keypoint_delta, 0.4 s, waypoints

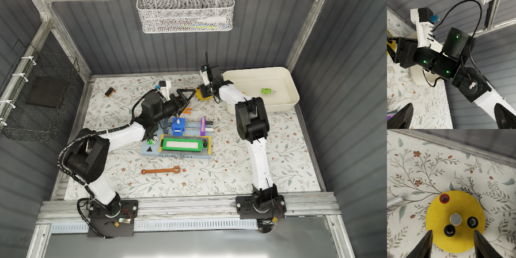R 41 897 763, -27 74 62, 92 0 39, 50. L -35 729 580, 78 11 61, 29 -93 -20, 92. Camera 959, -2 86 50, 100 3 0

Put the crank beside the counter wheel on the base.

R500514515496495502485495504 L499500500502497500499506501
